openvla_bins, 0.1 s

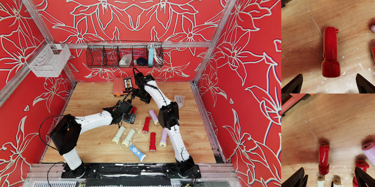R -5 53 943, -19 55 81, 92 38 -4, 91. L -91 162 917, 19 13 97, 94 26 -22, 91. Camera 882, -1 -64 -77

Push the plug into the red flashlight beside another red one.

128 127 128 128 128 128 248 128 128 128 128 128 128 247
